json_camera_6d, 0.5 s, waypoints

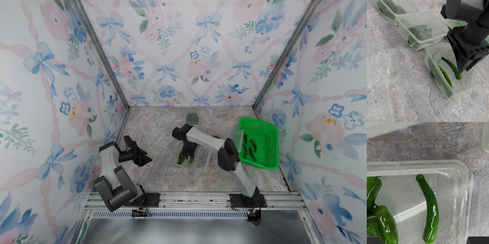R 37 241 869, 19 63 75, 92 16 -37, 27. L -215 212 801, 80 -9 60, 59 31 -74, 74. Camera 886, -1 -62 -78
{"right": {"position": [0.037, 0.241, 0.869], "rotation": [0.354, -0.757, 0.549, 0.916, 0.162, -0.367], "gripper": 0.027}, "left": {"position": [-0.215, 0.212, 0.801], "rotation": [0.117, -0.946, -0.302, 0.590, 0.311, -0.745], "gripper": 0.074}}

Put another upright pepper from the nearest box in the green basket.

{"right": {"position": [0.045, 0.264, 0.898], "rotation": [0.342, -0.759, 0.554, 0.917, 0.142, -0.372], "gripper": 0.029}, "left": {"position": [-0.214, 0.211, 0.801], "rotation": [0.116, -0.946, -0.303, 0.590, 0.311, -0.745], "gripper": 0.074}}
